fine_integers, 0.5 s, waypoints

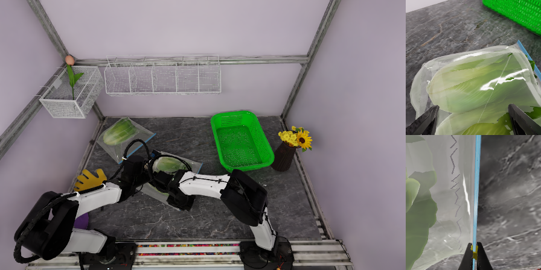R 175 31 40, 2 6 -100, -37 -93 -6, 7. L 327 130 92, 64 -48 -60, -58 -81 2, 81. Camera -127 -65 894, 63 0 -77, -1 -100 -1
17472,3069,4003,-30259,5886,-102,657,32670,13015,9191,24559,-7778,12159,8091

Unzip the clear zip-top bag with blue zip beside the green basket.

17259,3273,3810,-30271,5943,-29,3116,32096,13742,7944,25143,-7886,11594,8012
